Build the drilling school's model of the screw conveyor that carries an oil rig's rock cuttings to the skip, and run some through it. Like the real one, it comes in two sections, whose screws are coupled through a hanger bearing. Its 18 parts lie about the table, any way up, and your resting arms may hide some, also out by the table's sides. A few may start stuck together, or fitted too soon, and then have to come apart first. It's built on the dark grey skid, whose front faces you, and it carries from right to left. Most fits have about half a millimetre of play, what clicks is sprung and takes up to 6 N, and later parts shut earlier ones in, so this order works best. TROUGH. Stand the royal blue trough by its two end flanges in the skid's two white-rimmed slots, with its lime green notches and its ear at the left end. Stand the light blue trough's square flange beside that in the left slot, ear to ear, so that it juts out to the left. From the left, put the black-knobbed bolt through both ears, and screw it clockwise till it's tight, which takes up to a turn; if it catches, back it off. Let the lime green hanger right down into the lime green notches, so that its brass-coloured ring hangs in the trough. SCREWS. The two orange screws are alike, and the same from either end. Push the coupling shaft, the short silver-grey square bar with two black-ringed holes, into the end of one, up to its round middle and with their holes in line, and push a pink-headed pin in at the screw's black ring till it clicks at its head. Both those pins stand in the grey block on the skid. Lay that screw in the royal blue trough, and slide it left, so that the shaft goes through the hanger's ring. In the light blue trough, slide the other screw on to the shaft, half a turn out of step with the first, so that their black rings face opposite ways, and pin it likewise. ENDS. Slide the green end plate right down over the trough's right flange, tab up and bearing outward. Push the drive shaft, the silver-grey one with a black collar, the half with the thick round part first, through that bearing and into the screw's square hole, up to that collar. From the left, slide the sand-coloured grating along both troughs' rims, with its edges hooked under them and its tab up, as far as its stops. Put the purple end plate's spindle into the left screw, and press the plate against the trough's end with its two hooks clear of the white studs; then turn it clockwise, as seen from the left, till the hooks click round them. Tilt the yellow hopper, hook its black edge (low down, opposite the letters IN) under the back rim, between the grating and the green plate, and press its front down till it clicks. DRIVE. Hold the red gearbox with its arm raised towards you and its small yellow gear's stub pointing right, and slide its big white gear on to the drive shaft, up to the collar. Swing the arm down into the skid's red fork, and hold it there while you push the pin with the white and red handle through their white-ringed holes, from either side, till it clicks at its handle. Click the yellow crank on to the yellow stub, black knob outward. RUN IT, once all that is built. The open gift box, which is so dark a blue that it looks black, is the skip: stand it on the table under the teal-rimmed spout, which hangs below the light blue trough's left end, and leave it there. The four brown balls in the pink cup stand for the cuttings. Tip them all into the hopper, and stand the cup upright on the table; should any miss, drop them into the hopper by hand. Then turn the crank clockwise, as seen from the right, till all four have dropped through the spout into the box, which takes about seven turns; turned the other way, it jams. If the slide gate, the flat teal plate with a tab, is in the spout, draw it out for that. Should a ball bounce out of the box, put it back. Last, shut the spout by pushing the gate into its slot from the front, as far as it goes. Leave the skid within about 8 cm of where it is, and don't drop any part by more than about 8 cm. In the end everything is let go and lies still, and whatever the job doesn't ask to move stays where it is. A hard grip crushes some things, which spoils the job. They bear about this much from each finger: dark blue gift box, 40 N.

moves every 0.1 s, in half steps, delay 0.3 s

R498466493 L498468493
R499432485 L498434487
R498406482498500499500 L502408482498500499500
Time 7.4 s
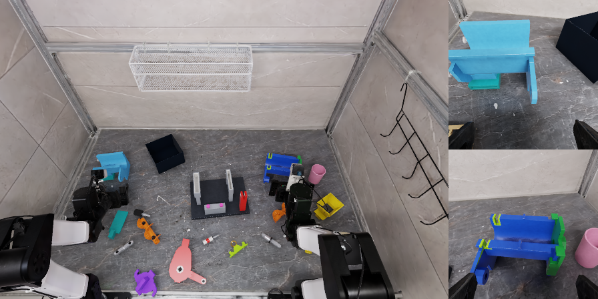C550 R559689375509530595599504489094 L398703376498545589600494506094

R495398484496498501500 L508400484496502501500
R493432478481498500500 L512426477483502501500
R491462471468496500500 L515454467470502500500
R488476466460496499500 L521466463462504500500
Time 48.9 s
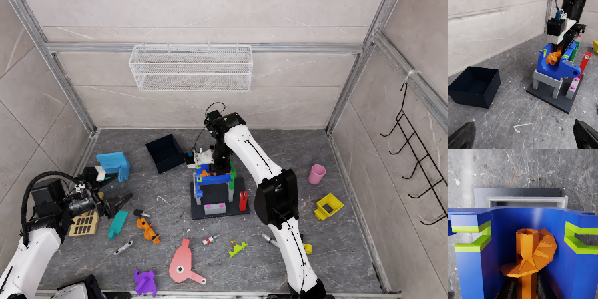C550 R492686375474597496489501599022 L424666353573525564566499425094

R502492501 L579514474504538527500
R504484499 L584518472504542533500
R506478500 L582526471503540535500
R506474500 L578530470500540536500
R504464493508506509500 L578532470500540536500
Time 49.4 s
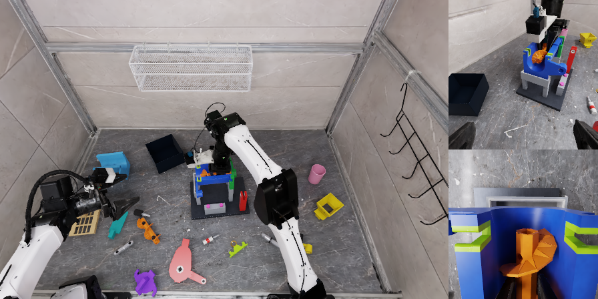C550 R492685375474597496489501599022 L433666350580529553554505416094

R500458487515512518500 L575530471502540537500
R499446485524516527500 L576532469502540537500
R502424494533522533500 L574534468504540537500
R500418506538526538500 L574538470504538537500
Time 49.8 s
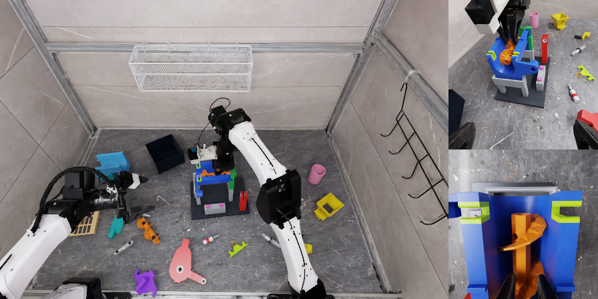C550 R495681376473596499491498600022 L447669345585541535532514406094

R489418507538526543500 L572542470504538537500
R486422510540524545500 L571546471504538537500
R492420512539524547500 L570548473504540537500
R485434518529518539500 L544536481503526528500
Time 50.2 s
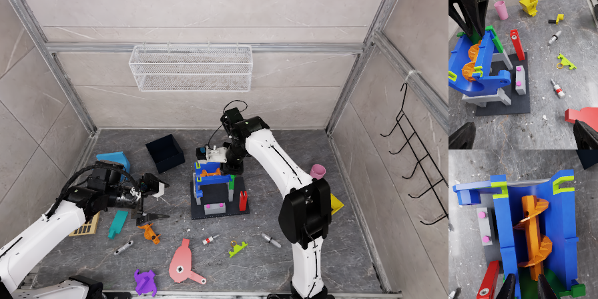C550 R501674371465593514503486599022 L461672340583554516507520402094

R504440514526518541500 L543538481504526527500
R520450505522520541500 L546542476503530528500
R520462496517516536500 L543538481502526524500
R527460496516514535500 L541542478502526524500
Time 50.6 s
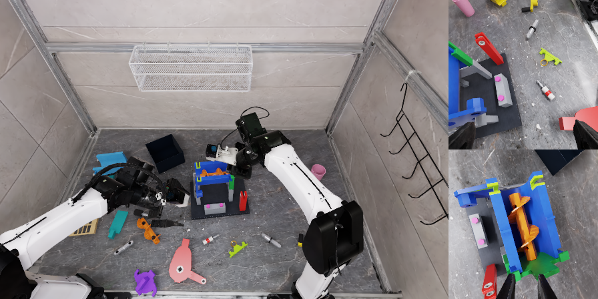C550 R505667369455583533518473594022 L473678336576565502485521403094

R528464499514512534500 L535544478502524524500
R544480490505512534500 L543544481502528524500
R525480496505508527500 L534536482502522520500
R522478493505504529500 L530538481502522520500
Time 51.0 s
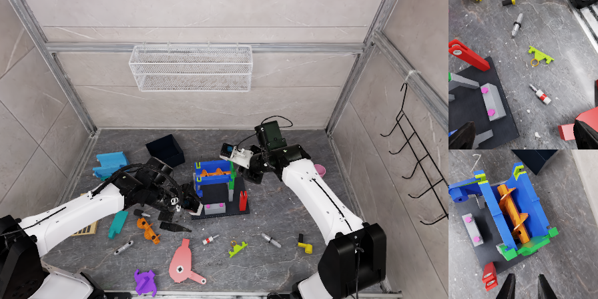C550 R514665367451576543533471590022 L480683333568573494470520407094

R527482488504504531500 L531540479501524522500
R544490481504506533500 L544546477500528523500
R527484488505504527500 L531540479499522521500
R522482486509500530500 L529544476500524523500
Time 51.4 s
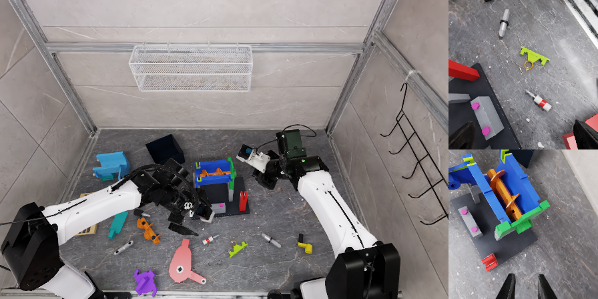C550 R523666365449572547543474586022 L486687332562577489460519411094

R527482484511500536500 L532544475500526525500
R537486479512502538500 L540548476502530526500
R537480479517502542500 L545558467500534530500
R524472479521496543500 L541562466500534532500
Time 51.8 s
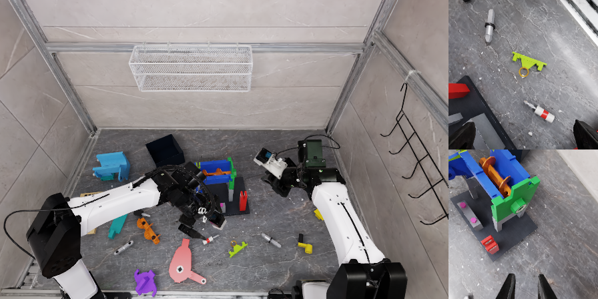C550 R533668362447568550553481583022 L492692329554582483448516416094

R511468485522492539500 L534554469499530529500
R507464486525492538500 L525550470499528529500
R503464486528492537500 L514544471499524527500
R503466486526492534500 L509540474498522525500
